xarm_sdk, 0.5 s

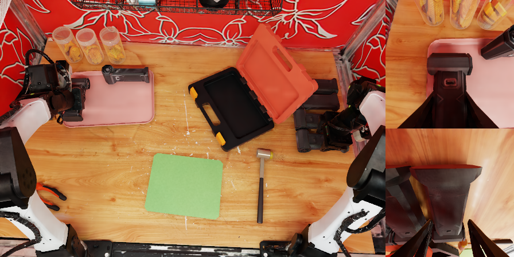R 331 -423 41, -4 13 -99, -100 4 5, 63. L 470 369 47, 57 1 -82, 4 -100 2, 50. Camera -2 -4 852, 41 -1 -91, 0 -100 2
right.set_servo_cartesian([331.3, -423.4, 40.5, 177.2, 7.1, -92.7])
right.set_gripper_position(563)
left.set_servo_cartesian([469.9, 369.3, 47.4, 178.8, -34.5, 2.8])
left.set_gripper_position(443)

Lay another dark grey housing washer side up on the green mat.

right.set_servo_cartesian([325.1, -426.8, 72.5, 178.9, 5.8, -92.1])
right.set_gripper_position(565)
left.set_servo_cartesian([389.6, 264.3, 86.0, 179.3, -36.7, -11.8])
left.set_gripper_position(74)
